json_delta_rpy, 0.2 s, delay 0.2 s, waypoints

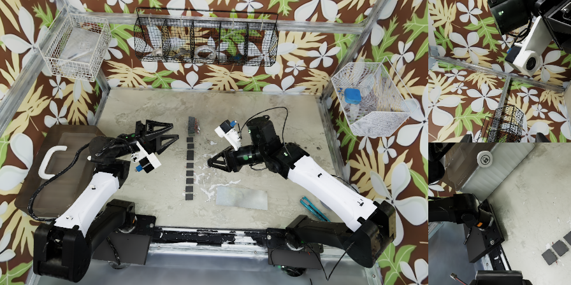R 163 7 268, -5 89 -46, 70 -29 -65, 28. L 203 134 358, 29 -93 20, -12 -25 -96, 43. Camera -169 -16 926, 52 3 -85, 9 -100 2

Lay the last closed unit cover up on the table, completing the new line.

{"right": {"position": {"x": -16.1, "y": 56.5, "z": -89.7}, "rotation": {"roll": -34.5, "pitch": 16.0, "yaw": -21.9}, "grip": 0.16}, "left": {"position": {"x": -0.5, "y": 18.3, "z": 9.3}, "rotation": {"roll": 0.5, "pitch": 4.4, "yaw": 2.0}, "grip": 0.48}}
